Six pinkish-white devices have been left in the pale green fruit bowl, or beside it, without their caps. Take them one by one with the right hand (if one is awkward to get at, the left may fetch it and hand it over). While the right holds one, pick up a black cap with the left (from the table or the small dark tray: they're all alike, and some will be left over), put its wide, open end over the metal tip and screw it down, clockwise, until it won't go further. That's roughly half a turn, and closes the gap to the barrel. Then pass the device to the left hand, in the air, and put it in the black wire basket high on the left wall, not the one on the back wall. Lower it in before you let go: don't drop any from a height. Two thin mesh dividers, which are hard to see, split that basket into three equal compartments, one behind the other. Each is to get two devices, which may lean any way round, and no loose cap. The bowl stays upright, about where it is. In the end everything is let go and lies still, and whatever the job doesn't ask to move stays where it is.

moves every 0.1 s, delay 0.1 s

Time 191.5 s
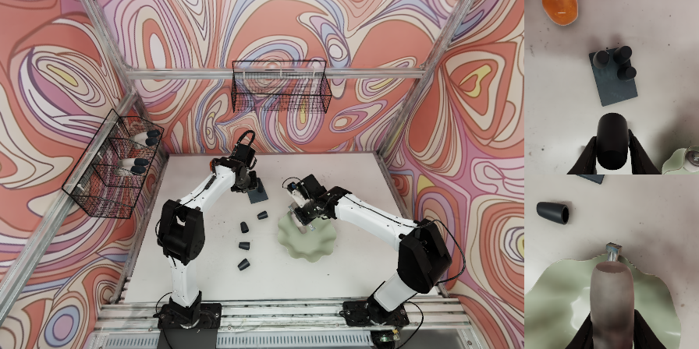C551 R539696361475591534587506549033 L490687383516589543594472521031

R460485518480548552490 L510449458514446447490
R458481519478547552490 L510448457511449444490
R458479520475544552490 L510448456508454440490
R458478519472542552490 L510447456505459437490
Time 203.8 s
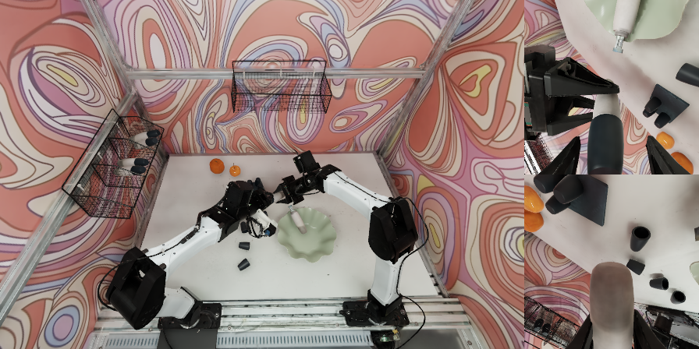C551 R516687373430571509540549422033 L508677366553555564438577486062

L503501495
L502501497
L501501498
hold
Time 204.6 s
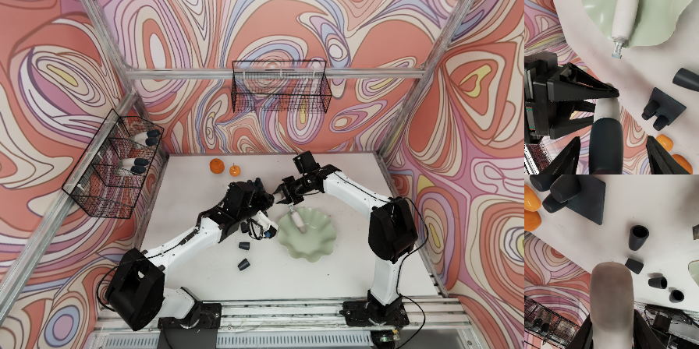C551 R516687373430571508540549422033 L509678364554556563437577486062

L515503508498501499500
L518504512497501499483
L519504515498501500483
L512500513499500499490
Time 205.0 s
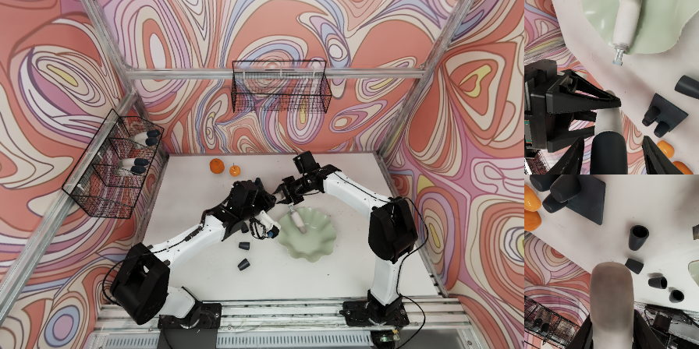C551 R516687373430571508540549422033 L513680366555558560437576484046

L508498509
L502496506501500500460
L498496506502499500460
L498495506502500500471
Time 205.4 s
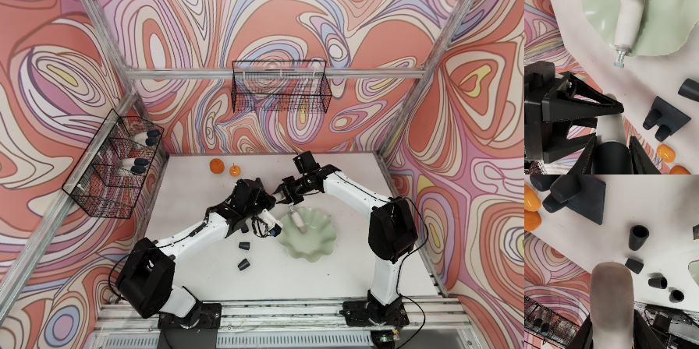C551 R516687373430571508540549422033 L513680366555559560437576483031

L499496506502500500471
R500500501501500500528 L499496506502500500471
R500499501501500500528 L500496505
R500499501501500500525 L500496505
L500495505
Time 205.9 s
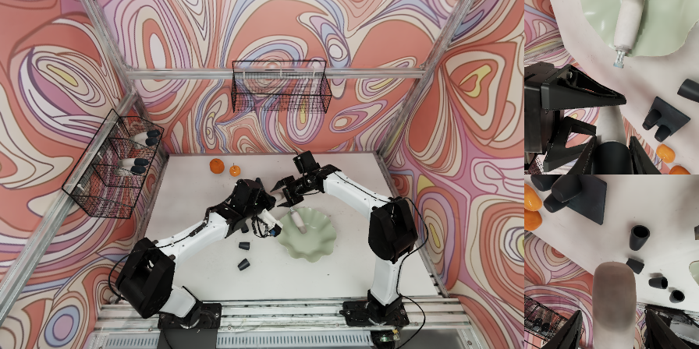C551 R516686373430571509540549423059 L513681366555559560437576483031

L501495505
L501495505
L501495505
R505491497 L501495505
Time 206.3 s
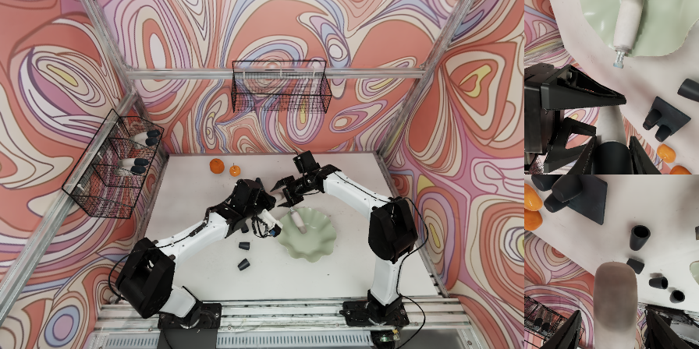C551 R516686373430571509540549423059 L513680366555559560437576484031

R510482494502498500500 L501496504
R523478495508497497500 L492499493498500501490
R534475495514496494500 L483502482495500503490
R534474497531492492500 L470492470492496502490
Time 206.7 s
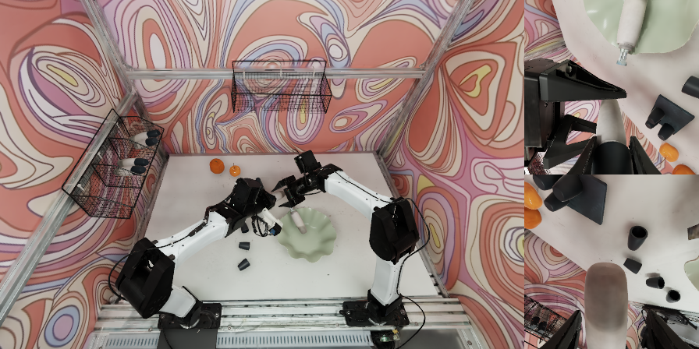C551 R519683373430571511543553427059 L513680366555559560436575484031

R530481495544488488500 L461481460491494501490
R525494492549485484500 L448466461489479493490
R521497495552484482500 L438461466487466486490
R518499496552485481500 L432468473483453478490
